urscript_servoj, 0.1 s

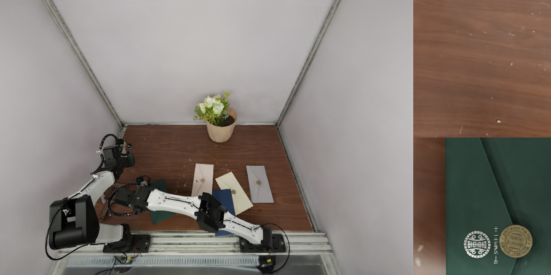R joints 78 146 140 -67 21 49, 170 219 81, 38 15 -91, 41 -91 2, 79. L joints 10 81 45 -4 0 0, 391 373 129, 74 13 -66, 17 -99 0, 0. Camera -107 -60 903, 63 0 -77, 0 -100 -1
servoj([1.3546, 2.5411, 2.4456, -1.1692, 0.3681, 0.8511]) # right
rq_move(34) # right
servoj([0.1666, 1.4119, 0.7781, -0.0733, -0.0060, -0.0033]) # left
rq_move(255) # left

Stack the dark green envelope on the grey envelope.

servoj([1.3581, 2.5785, 2.4584, -1.1948, 0.3812, 0.8506]) # right
rq_move(33) # right
